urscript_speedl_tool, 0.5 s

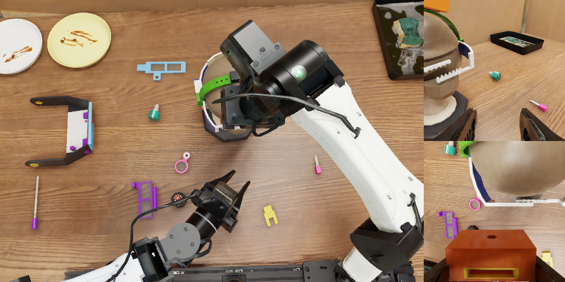R 32 617 259, -28 95 15, 96 27 8, 52. L 33 709 159, 62 10 78, 78 -3 -62, 34. Camera 888, -3 94 33, 100 3 0

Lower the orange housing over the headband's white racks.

speedl(in_tool([-0.015, 0.020, 0.045, -0.28, 0.03, -0.15]), a=5) # right
rq_move(226) # right
speedl(in_tool([0.001, 0.000, -0.001, -0.01, 0.00, 0.01]), a=5) # left
rq_move(159) # left
